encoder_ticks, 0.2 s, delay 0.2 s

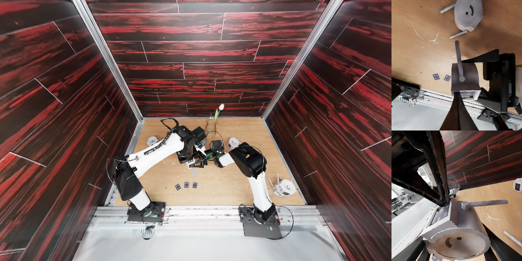R joints 36 128 57 76 -80 26, 242 77 120, -44 90 0, 83 41 -37, 72. L joints -45 98 91 -81 -3 -70, 230 91 173, 6 3 -100, 42 -91 0, 0. Camera -58 26 795, 63 4 -78, 5 -100 -1
2453,3510,2692,2917,1135,2346,72,1535,3166,3083,1123,2010,1253,0

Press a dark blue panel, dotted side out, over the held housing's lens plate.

2457,3510,2689,2886,1140,2337,31,1542,3143,3043,1162,2023,1260,0
